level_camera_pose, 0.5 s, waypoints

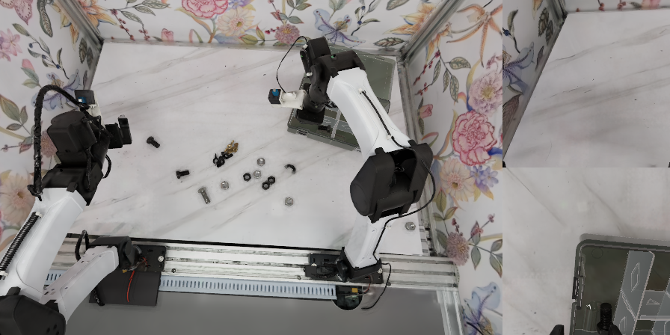R 156 666 371, -6 99 11, 22 -9 97, 28. L -386 612 328, -25 52 82, 97 19 17, 95. Camera 792, 0 95 31, 100 0 0
R539667343494599511522491597028 L403653332475552582597519517095

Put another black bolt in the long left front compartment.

R500669327473596498501502600037 L399654322489592537599509507095
